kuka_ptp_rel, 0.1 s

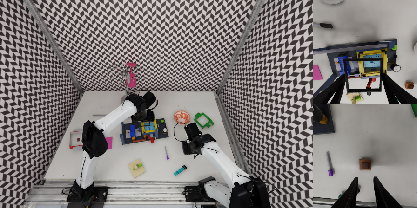R joints 18 65 41 -51 3 13, 212 -243 74, 26 3 -96, 9 -100 -1, 36. L joints -40 125 121 -75 -9 -44, 375 24 128, 22 0 -97, 8 -100 2, 78. Camera -107 -60 880, 63 0 -77, 0 -100 -1

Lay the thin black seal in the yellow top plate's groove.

R: GRIP(36.7)
L: PTP_REL {A1 -0.89, A2 1.25, A3 1.06, A4 0.30, A5 -0.43, A6 -1.68}
L: GRIP(67.8)
